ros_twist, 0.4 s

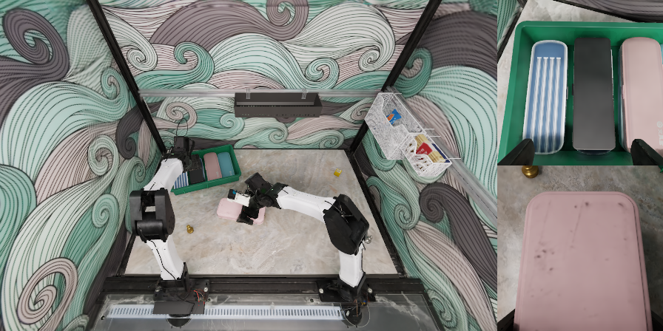R 288 87 99, 9 58 -81, 98 -19 -3, 89. L 494 351 163, 58 19 -79, 31 -95 0, 79. Camera -128 50 895, 65 1 -76, 1 -100 -1

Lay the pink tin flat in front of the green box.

right_twist: {linear: {x: 0.011, y: 0.114, z: 0.001}, angular: {x: 0.00, y: 0.00, z: 0.01}}
right_gripper: {position: 0.048}
left_twist: {linear: {x: 0.000, y: 0.000, z: 0.000}, angular: {x: 0.00, y: 0.00, z: 0.00}}
left_gripper: {position: 0.079}
